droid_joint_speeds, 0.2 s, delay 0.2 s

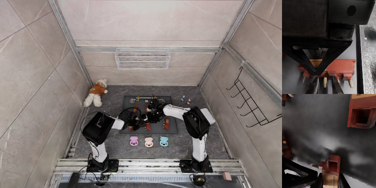R joints 36 117 76 -33 -25 28, 309 0 32, -4 49 -87, 17 -86 -49, 24. L joints -27 104 39 18 40 35, 286 34 37, 16 -81 -56, -98 -20 2, 20. Camera -121 62 902, 64 0 -77, 0 -100 1

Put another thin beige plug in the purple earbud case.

[0.00, 0.00, 0.00, 0.00, 0.00, 0.00, 0.80, 0.00, 0.00, -0.01, 0.02, 0.00, 0.00, 0.77]
